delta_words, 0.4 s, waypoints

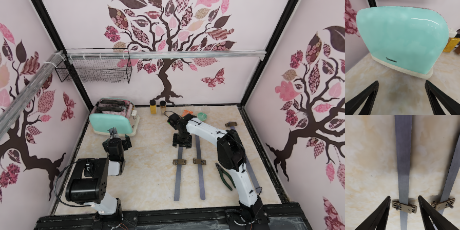R 67 834 498, -3 100 4, 99 3 -10, 54. L -307 795 525, -30 35 89, 95 1 32, 90. Camera 889, 1 74 67, 100 -2 0

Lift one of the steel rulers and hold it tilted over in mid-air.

R down 4 near 11 tipnear 3 tipright 2 close 1
